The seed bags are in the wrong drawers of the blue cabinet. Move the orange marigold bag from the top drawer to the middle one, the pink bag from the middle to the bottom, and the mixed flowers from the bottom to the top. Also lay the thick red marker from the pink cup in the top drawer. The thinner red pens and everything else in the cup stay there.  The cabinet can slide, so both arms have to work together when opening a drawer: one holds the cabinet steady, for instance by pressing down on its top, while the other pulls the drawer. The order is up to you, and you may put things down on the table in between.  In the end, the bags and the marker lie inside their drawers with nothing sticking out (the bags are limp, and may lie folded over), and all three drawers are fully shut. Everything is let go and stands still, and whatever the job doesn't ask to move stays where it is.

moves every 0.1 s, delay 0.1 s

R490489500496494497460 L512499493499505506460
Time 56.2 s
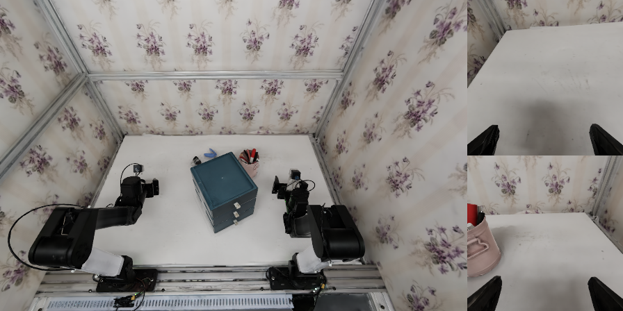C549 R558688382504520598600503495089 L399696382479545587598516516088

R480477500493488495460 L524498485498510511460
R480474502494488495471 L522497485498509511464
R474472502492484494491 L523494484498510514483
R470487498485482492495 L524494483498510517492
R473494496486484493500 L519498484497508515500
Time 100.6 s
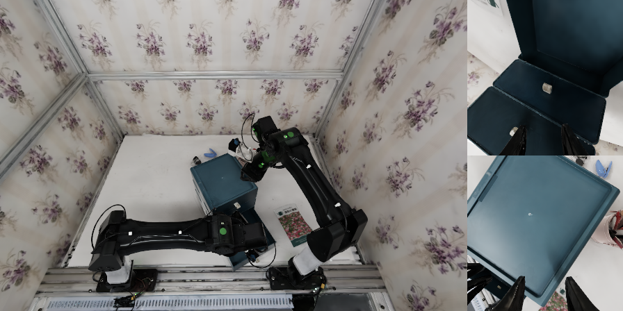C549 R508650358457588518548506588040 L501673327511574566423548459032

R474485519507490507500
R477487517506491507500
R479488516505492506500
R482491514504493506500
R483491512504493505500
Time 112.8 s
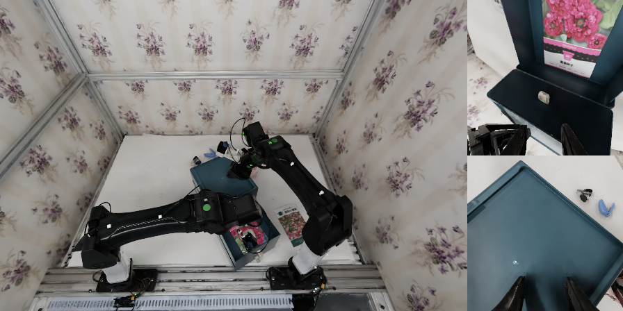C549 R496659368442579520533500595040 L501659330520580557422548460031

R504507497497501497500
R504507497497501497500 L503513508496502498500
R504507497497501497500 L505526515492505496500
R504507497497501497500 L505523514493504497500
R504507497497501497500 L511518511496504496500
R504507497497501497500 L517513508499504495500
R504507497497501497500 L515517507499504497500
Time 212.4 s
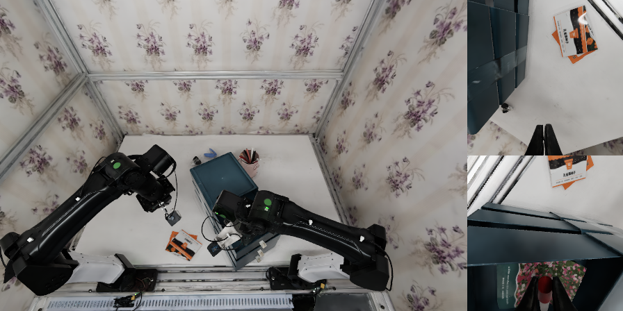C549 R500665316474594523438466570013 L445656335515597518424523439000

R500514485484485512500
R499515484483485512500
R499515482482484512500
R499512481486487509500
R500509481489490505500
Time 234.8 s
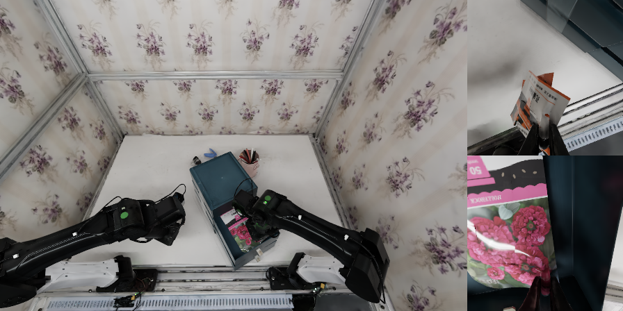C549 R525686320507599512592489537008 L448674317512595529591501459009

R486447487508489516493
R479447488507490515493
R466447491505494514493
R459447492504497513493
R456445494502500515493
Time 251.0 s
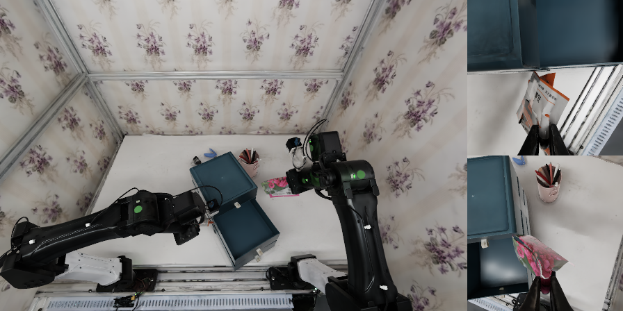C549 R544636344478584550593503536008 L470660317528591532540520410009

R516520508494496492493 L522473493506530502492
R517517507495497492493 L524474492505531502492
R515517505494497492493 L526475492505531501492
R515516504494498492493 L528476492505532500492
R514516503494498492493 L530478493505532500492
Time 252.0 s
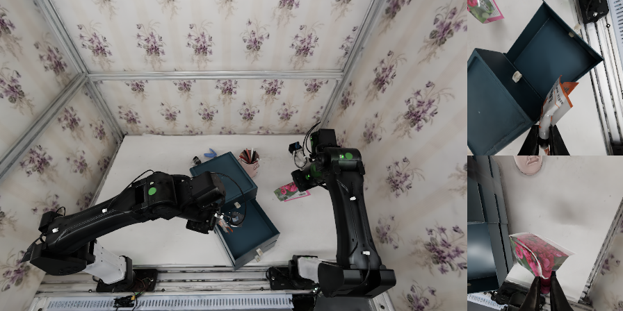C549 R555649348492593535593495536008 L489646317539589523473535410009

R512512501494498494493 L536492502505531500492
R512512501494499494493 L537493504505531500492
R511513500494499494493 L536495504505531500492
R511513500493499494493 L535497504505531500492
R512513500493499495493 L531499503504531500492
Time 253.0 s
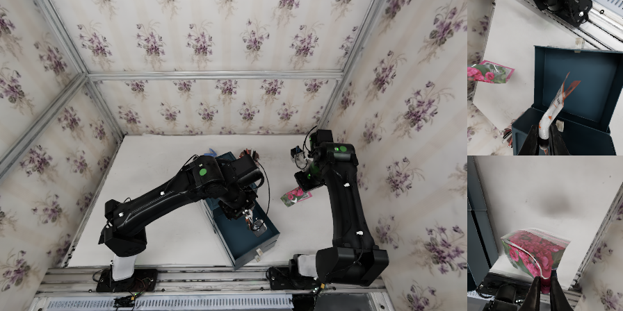C549 R562657350502597523593489536008 L512650323541591508422539451009

R501502499 L505540496493506509492
R501502499 L504545496492503511492
R501502499 L499545493491502512492
R500502499 L492544490491501513492
R500502499 L483541485490501513492
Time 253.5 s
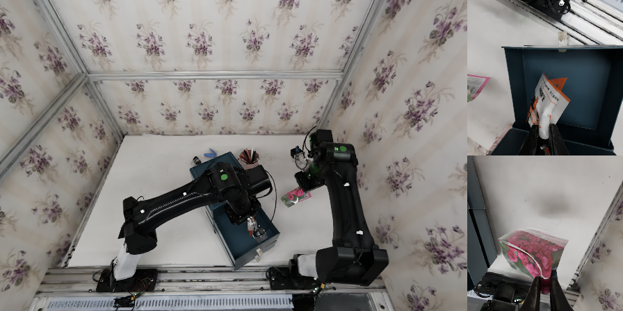C549 R563657350503597523592489537008 L512665323526597501415523454009

R500501498 L479538483490501513492
L486524486492501508492
L490520488493501504492
L493522489494500502492
L490530487493500504492
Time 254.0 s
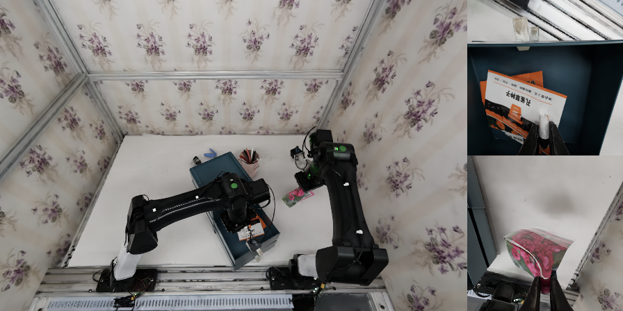C549 R563657350503597523592489538008 L505681320509599494412505452009

L492529487493500502492
L499513490495500499492
L503501492496500496492
L505492492496500495492
L504492492496500495492
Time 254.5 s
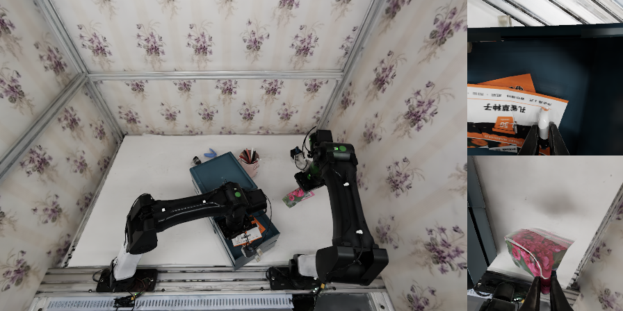C549 R563657349503597522592489538008 L501691319502600491412497452009

L503492492496500496517
L502492491496500496517
L502493492496500497513
L500494494497500498500
L500497497
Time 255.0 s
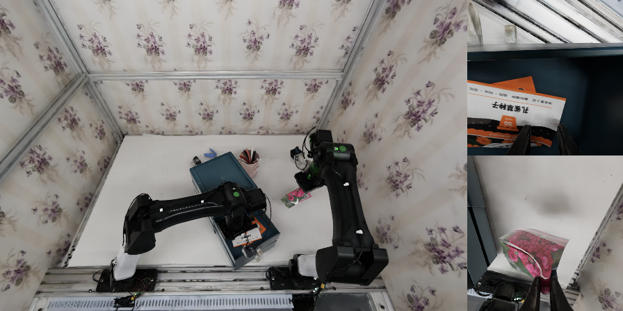C549 R563657349503598522592489538008 L502690318505599489412499452024

hold
L499485502
L499470504501500500500
L500461505
L501465505503500497500
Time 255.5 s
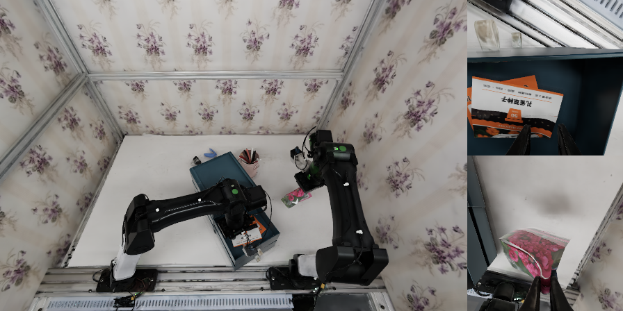C549 R563657349503598522592489538008 L503684317508599488412502452024

L499476504503500498500
L499483504503499499500
L503482505504499497500
L505482506504500496500
L504485506504499497500
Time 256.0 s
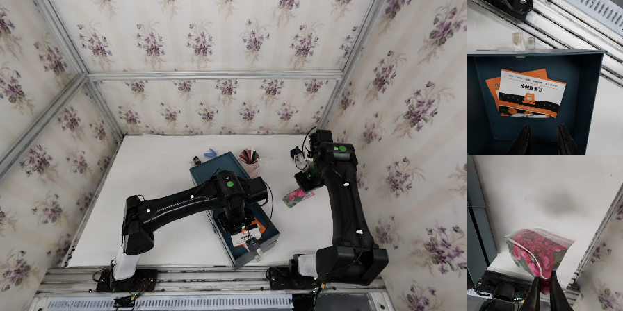C549 R563657349503598522592489538008 L505675318513599490412507453024

L503486505504499497500
L503487505504499497500
L503488505505499498500
L504486506505499497500
L503488506505499497500
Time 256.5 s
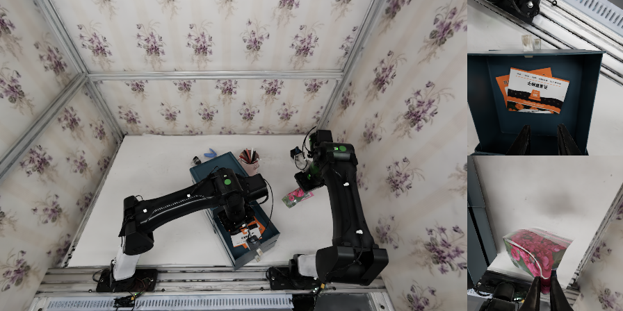C549 R563657349503598522592489538008 L506671318517598492413511453024

L502493506504499499500
L501495506504499499500
L501496506504499500500
L501496506504499500500
L501496506503499500500
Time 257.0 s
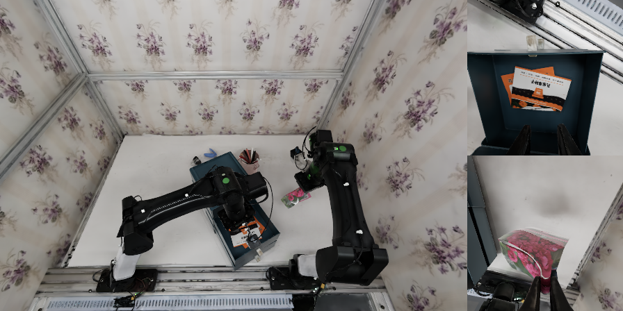C549 R563657349503598522592489538008 L506669318518598493413513453024

L501498505
L501501503
L500503502
L501503501
L501503501
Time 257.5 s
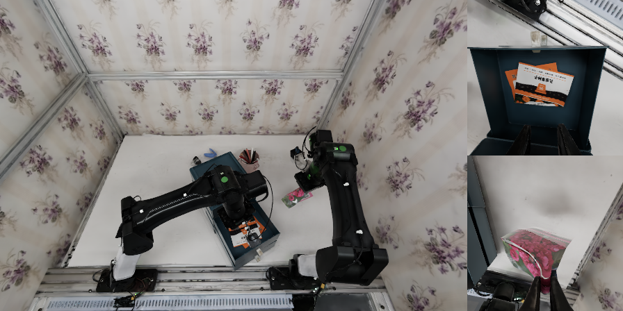C549 R563657349503598522592489538008 L506667320519598496413514452024

L501503500
L501504500
L501504500
L501504500
L501504500
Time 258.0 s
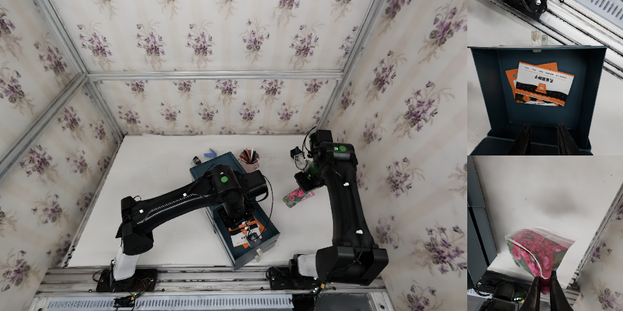C549 R563657349503598522592489538008 L506667320519598496413514452024

L501502500
hold
hold
hold
hold
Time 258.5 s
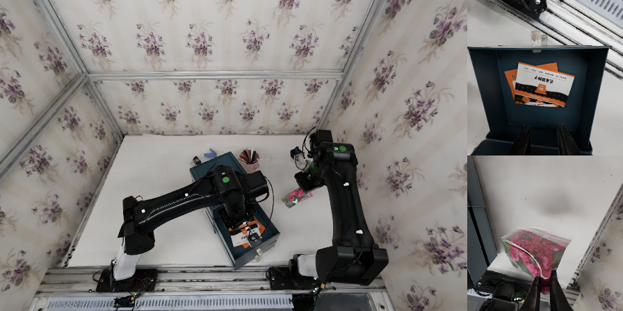C549 R563657349503598522592489538008 L506668320518598495413514452024

hold
hold
hold
hold
hold
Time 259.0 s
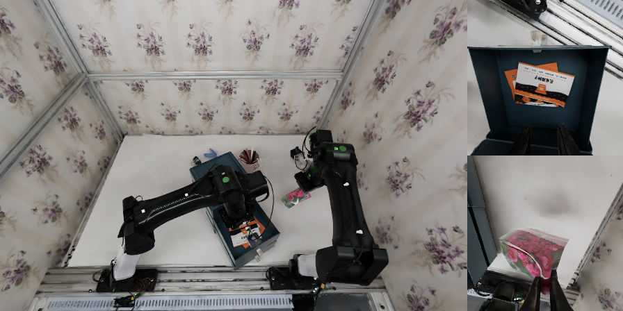C549 R563657349503598522592489538008 L506668320518598495413514452024

hold
hold
hold
hold
hold
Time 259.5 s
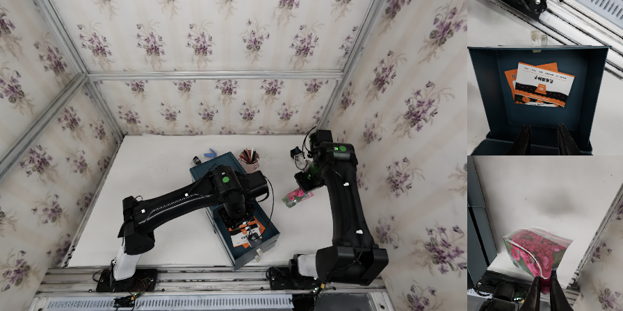C549 R563657349503598522592489538008 L506668320518598495413514452024

hold
hold
hold
hold
hold
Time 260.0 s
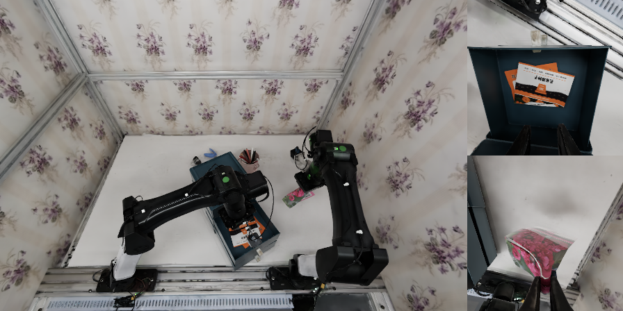C549 R563657349503598522592489538008 L506668320518598495413514452024

hold
hold
hold
hold
hold
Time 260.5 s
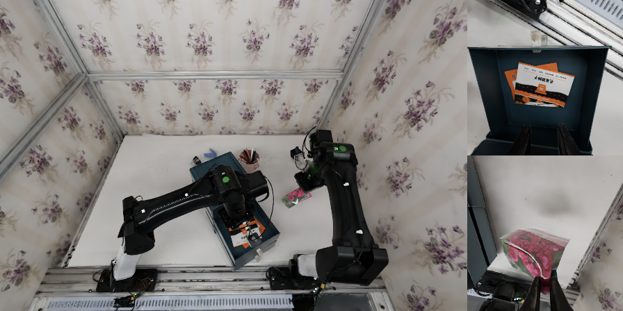C549 R563657349503598522592489538008 L506668320518598495413514452024

hold
hold
hold
hold
hold
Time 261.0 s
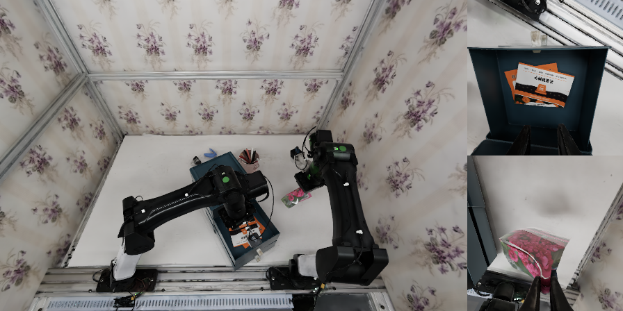C549 R563657349503598522592489538008 L506668320518598495413514452024

hold
hold
hold
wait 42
L505502486507498499476
L510503473514496498476
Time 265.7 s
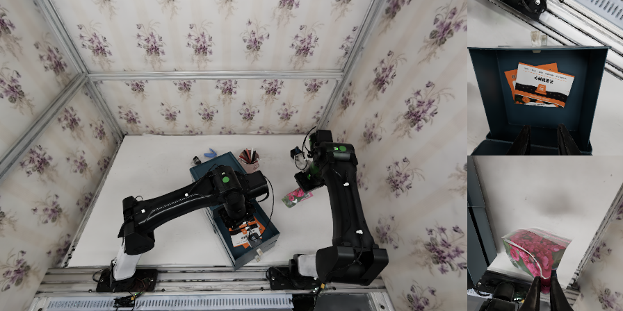C549 R563657349503598522592489538008 L507668320518598496413514452016

L510502472515495498493
L512495472519493495500
L513490477523490492500
L508491488520489493500
L510494485521489493500
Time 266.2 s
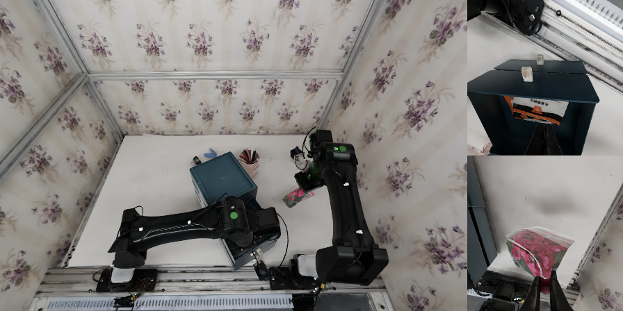C549 R563657349503598522592489538008 L511672304517598512413520455000

L512497485524488493500
L512503488527486493500
L513511489529486494500
L511522499529486496500
L509529509530485497500
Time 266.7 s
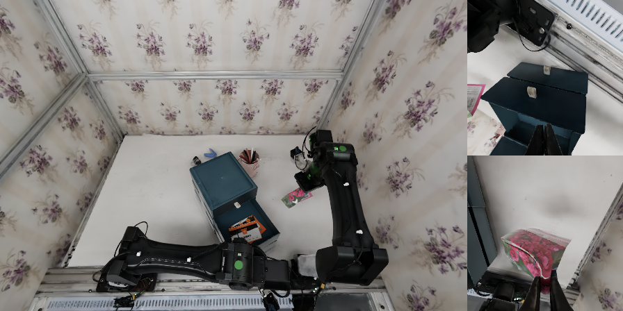C549 R563657349503598522592489538008 L515674292520590537417536457000

L505530518531485497500
L503529524531486496500
L497519530526489495500
L494510533520492495500
L489498538513495495500
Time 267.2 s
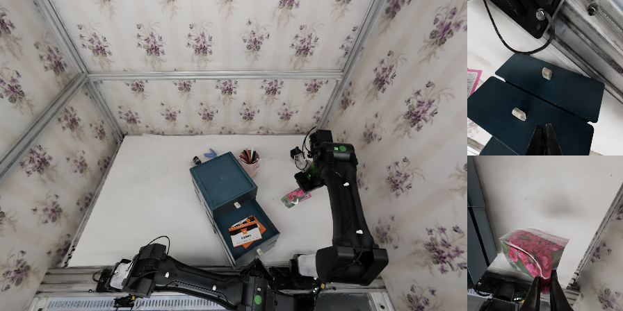C549 R563657349503598522592489538008 L516688295512576564421547460000

L486490543508496494500
L489483538506497494500
L489477539504498494500
L488480539503499495500
L480486544501500499500
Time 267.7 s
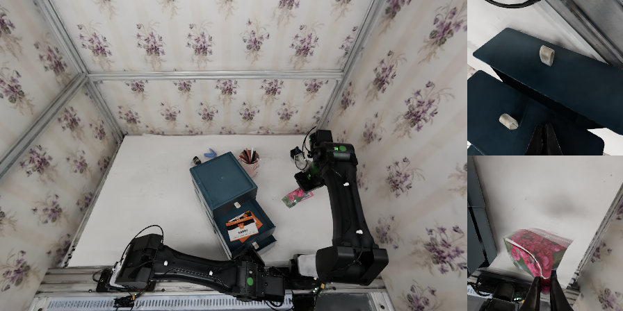C549 R563657349503598522592489538008 L511690307510573568423549459000

L485487535
L485487535501500499500
L485488534501501499500
L480490537500501500500
L483489533
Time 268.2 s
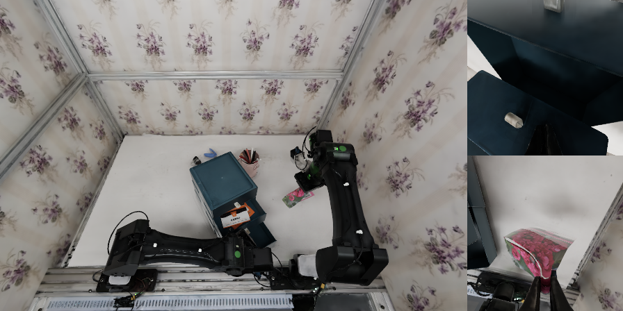C549 R563657349503598522592489538008 L504689320508575565423546457000

L486489529
L489490523502501498500
L489491522502500498500
L489490522503500498500
L490490519503500498500
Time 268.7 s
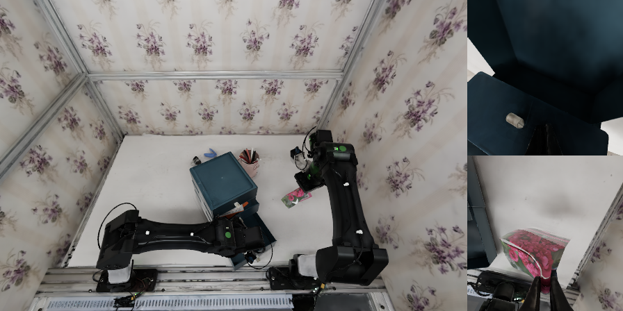C549 R563657349503598522592489538008 L499689329507577564422544455000

L491490516503500498500
L492490514503500498500
L491490514503499497500
L491490514503499497500
L491490515504499497500
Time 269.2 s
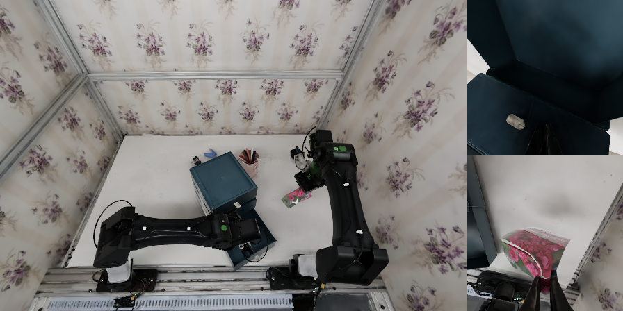C549 R563657349503598522592489538008 L497689333507577563421543456000

L492490512504499498500
L494490509504499498500
L495490507504499498500
L495490507503498497500
L495490506503498497500
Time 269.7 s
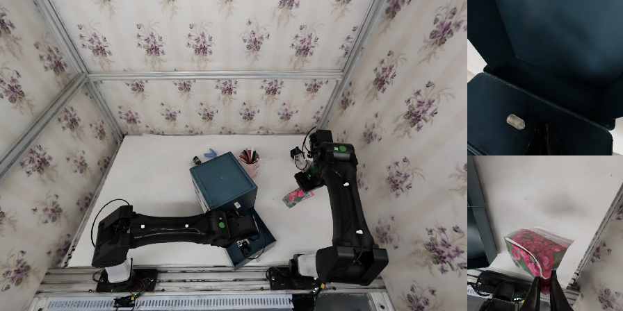C549 R563657349503598522592489538008 L496689335507577563421543456000

L495490506503498497500
L496491506503498498500
L496494505503498499500
L497497505503498500500
L496498505503499501500
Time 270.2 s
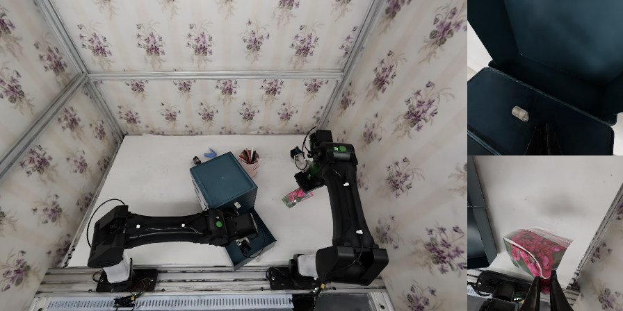C549 R563657349503598522592489538008 L496687335509577563423546456000

L496498505503499501500
L497498505503499501500
L496498505502499501500
L497498504
L497499503
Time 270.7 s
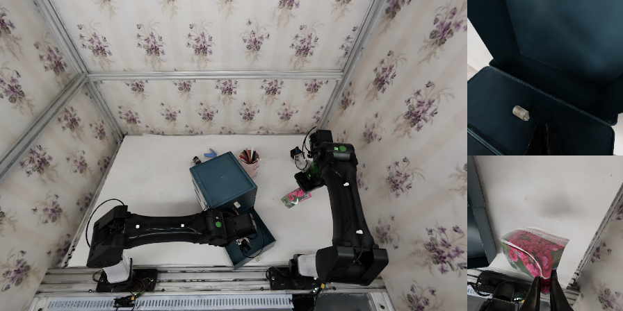C549 R563657349503598522592489538008 L496687336509576564423546457000

L498499502
hold
hold
hold
hold
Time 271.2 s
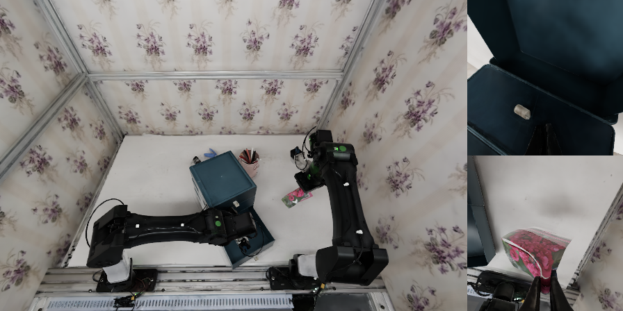C549 R563657349503598522592489538008 L495686337508575565423546457000

hold
hold
hold
hold
hold
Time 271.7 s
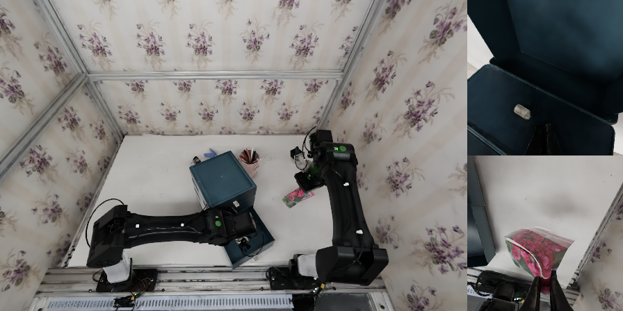C549 R563657349503598522592489538008 L495686337508575565423546457000

hold
hold
hold
hold
hold
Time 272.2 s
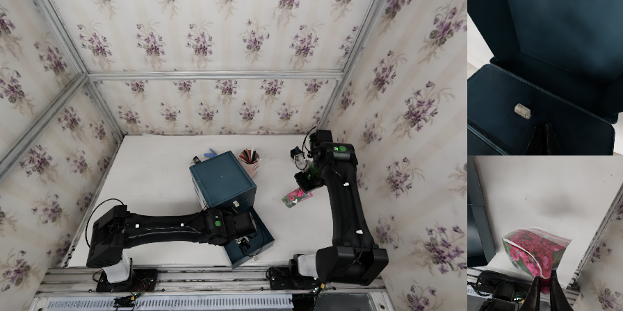C549 R563657349503598522592489538008 L495686337509575566423547457000

hold
hold
hold
hold
hold
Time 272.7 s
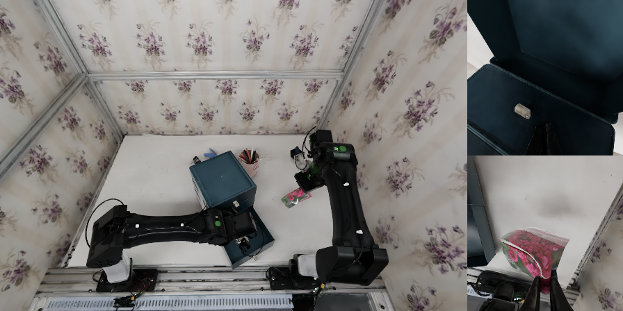C549 R563657349503598522592489538008 L495686337509575566423547457000

hold
hold
hold
hold
hold
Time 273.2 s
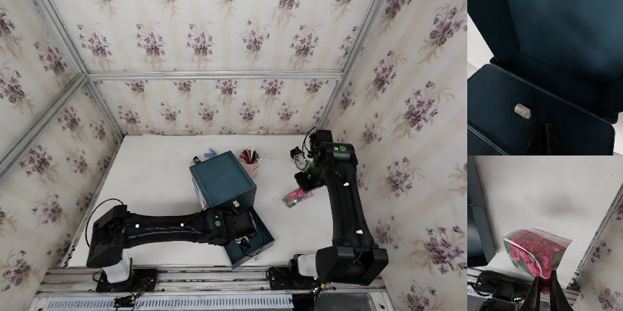C549 R563657349503598522592489538008 L495686337509575566423547457000

hold
hold
hold
hold
hold
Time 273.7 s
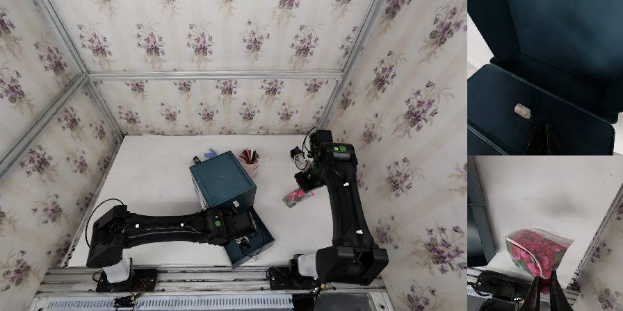C549 R563657349503598522592489538008 L495686337509575566423547457000

hold
hold
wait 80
L505496487
L509492475499499500500
R487497493503499503493 L501490466497497499500
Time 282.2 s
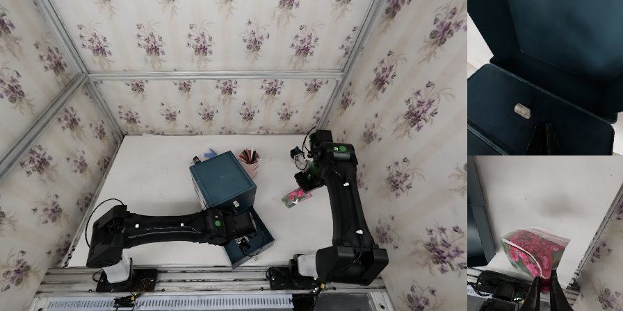C549 R563657349503598522592489538008 L495686336508576565423546456000

R475494485505498505493 L490491463494496499500
R464491478507498508493 L477496465492494500500
R471492484506499507493 L478495475493494500500
R471493484504500508493 L472494477493494499540
R469496483503500508493 L467497477492495500540
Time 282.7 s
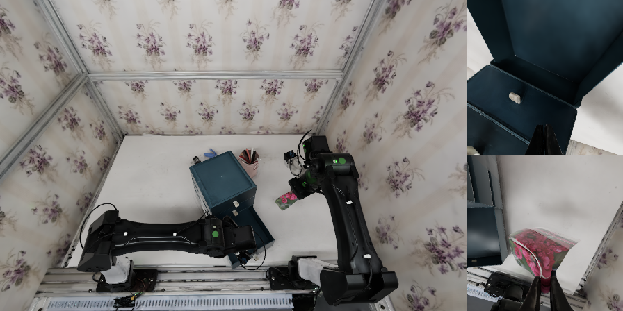C549 R554654344497595531591490541008 L492682325507579561426545450008

R462495478503499509493 L460498473491495500540
R472495483502501508493 L471498479493497500540
R474495482502502508493 L470497483492496500540
R471497481500502507493 L467499486492496500521
R464497476501500507493 L458499485490495501505
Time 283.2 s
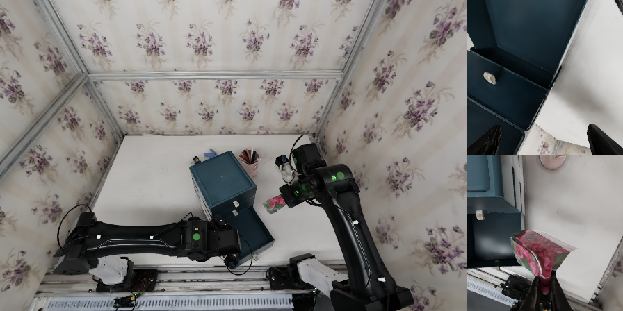C549 R542651337487592536590496544008 L480679318506584554430542442085

R476498483501503505493 L468498488492497501500
R480499483500505504493 L470497493492496500500
R478501483499506504493 L468500498492496501500
R469501478499504504493 L462500499491495502500
R479501485500505502493 L471500498493497502500
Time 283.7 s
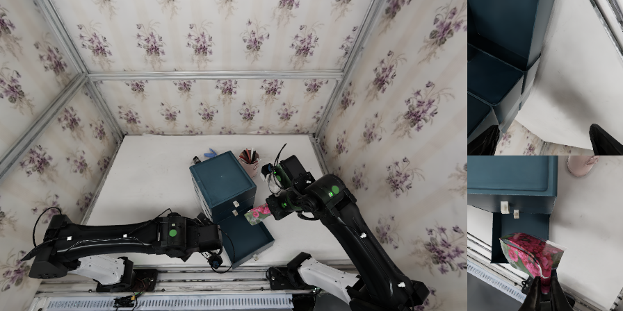C549 R528649327477590536586503550008 L468676316504588547434538435088

R481501488500508502493 L475500499493499502500
R478502489500509501493 L474502502492499502500
R469502484500506501493 L469501505491499502500
R477501491500507501493 L478500502493500502500
R474500498500508500493 L481500501493502502500
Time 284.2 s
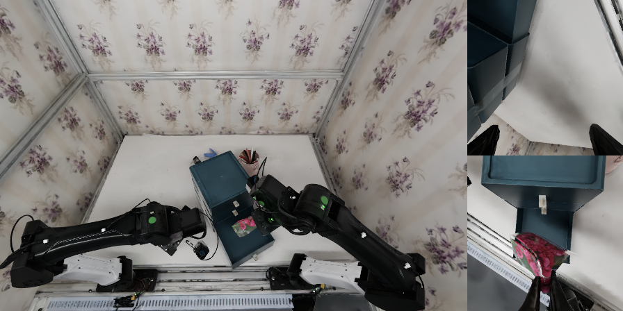C549 R517649317472590533585507553008 L456674320503592540441534427088

R468496501500508500493 L481502504492502502500
R458495498500505501493 L476500508492500502500
R469495500501504501493 L483501504493502502500
R472496511500505500493 L486502502493503502500
R469495521499504499493 L488502504493503501500
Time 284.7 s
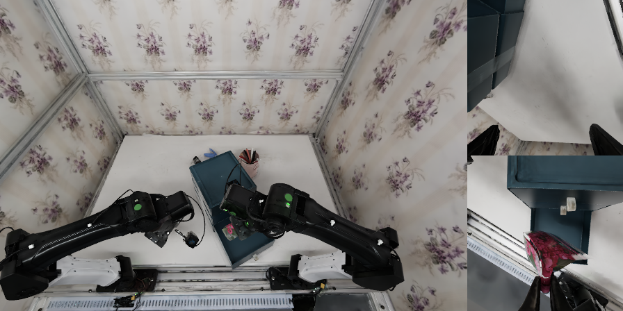C549 R505651314477593529586506550008 L448672324501594535444529423088

R463495526498503498493 L485500508493501500500
R468513520498501497493 L483498510492501500500
R476526512500499496493 L482496512492502499500
R482535505501499496493 L484494513492502499500
R482540505502499496493 L488493513492503498500
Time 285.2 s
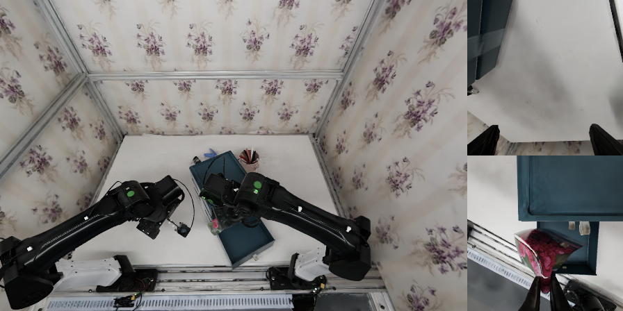C549 R494655321481595527589505546008 L439672330498596527449522417088

R482541507503500497493 L491495511492504498500
R484539508505500498493 L492497510492504499500
R501529511508502501493 L493497509492504499500
R518519512510504503493 L493497510493503498500
R518506511510503504493 L497498506494504498500
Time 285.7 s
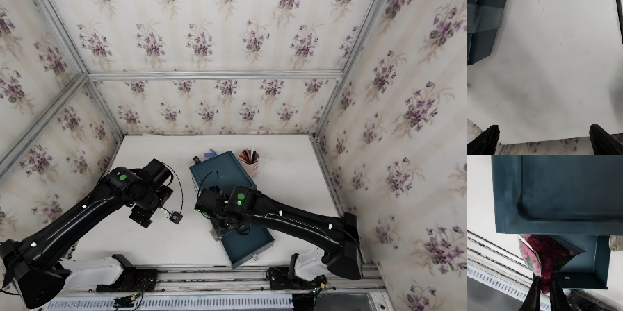C549 R493671321487596526588499547008 L433670336498598520452517414088

R523498512511504506493 L497498505494504498500
R527501515511504505493 L497498506494503498500
R525506513509503502493 L498498506495502498500
R527509511508503500493 L497498506495502499500
R527513509507503500493 L497498506495503498500
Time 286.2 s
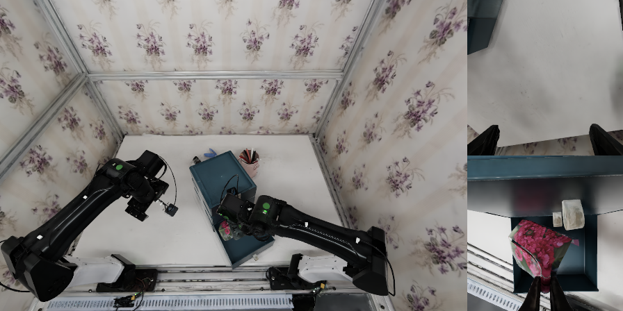C549 R505674323482592534590502543008 L429669339499599516453514413088

R522513508505502499493 L498498505495503498500
R524516506503502498493 L498499505495502498500
R523519505501502498493 L498498505494502498500
R520519504500502498493 L498499505495502498500
R518523501498502497493 L497499506495502498500
